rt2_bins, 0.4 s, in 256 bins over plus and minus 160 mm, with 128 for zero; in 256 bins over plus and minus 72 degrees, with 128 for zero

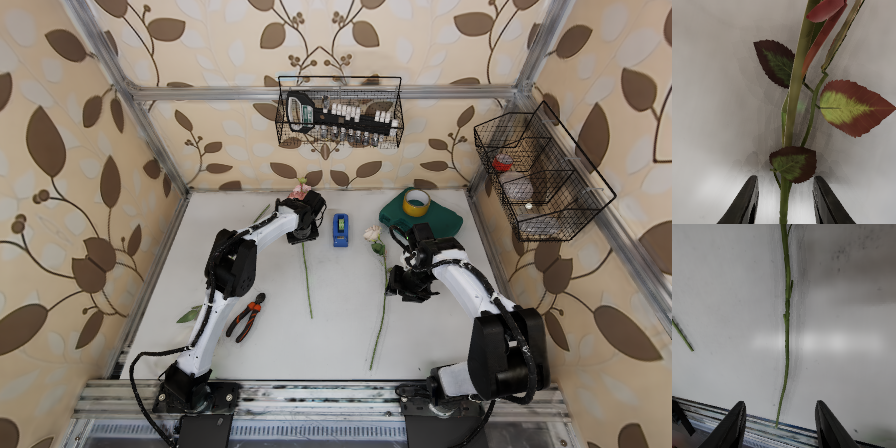R 237 -208 113, 4 33 -94, -16 -93 -33, 47. L 496 80 26, 37 13 -92, 29 -96 -2, 36. Camera -139 -61 899, 62 2 -78, 1 -100 -2

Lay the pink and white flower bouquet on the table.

0 128 128 128 128 128 128 124 128 128 128 128 128 128 255
